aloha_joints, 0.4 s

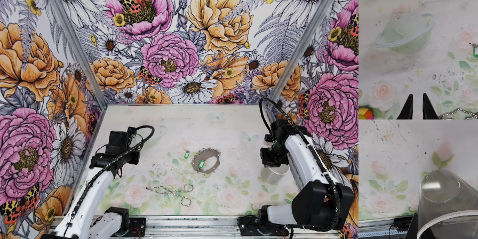R joints -9 80 69 -80 0 0, 216 -339 149, -2 0 -100, -16 -99 0, 5. L joints -7 57 49 -43 3 4, 271 261 175, 61 -12 -79, -21 -98 0, 14. Camera -138 58 886, 65 0 -76, 0 -100 0
[-0.121, 0.997, 0.849, -0.756, 0.045, 0.070, 0.15, -0.158, 1.403, 1.196, -1.397, 0.003, -0.005, 0.06]

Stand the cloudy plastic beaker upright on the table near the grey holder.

[-0.035, 1.031, 0.870, -0.766, 0.102, 0.137, 0.16, 0.035, 1.564, 1.326, -1.345, -0.001, 0.230, 0.00]
